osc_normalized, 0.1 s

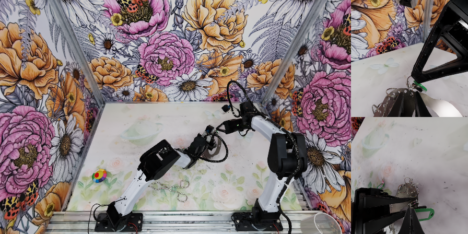R 428 -183 118, 29 68 -67, 54 -69 -48, 2. L 420 -155 87, 77 -63 -10, -63 -78 0, 16. Camera -138 58 886, 65 0 -76, 0 -100 0

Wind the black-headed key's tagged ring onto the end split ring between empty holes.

[0.000, 0.000, 0.000, 0.000, 0.000, 0.000, 1.00, -0.001, 0.001, -0.003, 0.000, 0.000, 0.000, 0.63]
